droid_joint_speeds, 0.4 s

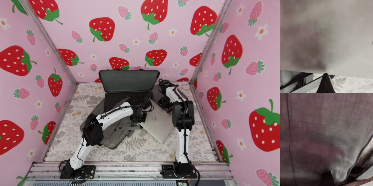R joints 6 128 104 -69 1 50, 419 -270 38, -4 -2 -100, -70 -71 4, 0. L joints -52 134 123 -72 0 -35, 298 -73 77, 7 -10 -99, -29 -96 7, 0. Camera -92 -88 879, 63 1 -78, 0 -100 -2

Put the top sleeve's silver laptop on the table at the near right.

[-0.01, -0.06, -0.10, 0.04, 0.01, 0.00, 1.00, -0.05, 0.01, 0.01, -0.02, 0.00, 0.02, 1.00]
